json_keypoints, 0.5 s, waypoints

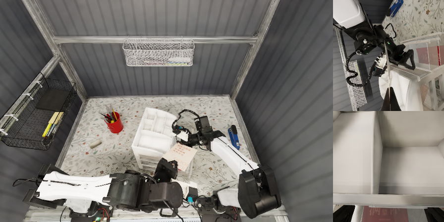R 258 -98 162, 14 83 -55, 98 -20 -5, 96. L 93 -87 322, 73 -49 -48, -39 28 -88, 0. Camera -118 -56 886, 63 -1 -77, -2 -100 -1
{"right": {"points": [240.8, -197.0, 228.1, 200.9, -86.2, 165.5, 314.6, -109.7, 159.4]}, "left": {"points": [5.5, -28.2, 379.6, 89.3, -83.7, 313.2, 97.2, -89.4, 331.2]}}

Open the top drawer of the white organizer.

{"right": {"points": [247.9, -194.4, 232.4, 211.2, -83.7, 167.6, 324.9, -109.0, 164.8]}, "left": {"points": [5.5, -28.3, 379.7, 89.4, -83.7, 313.5, 97.2, -89.3, 331.0]}}
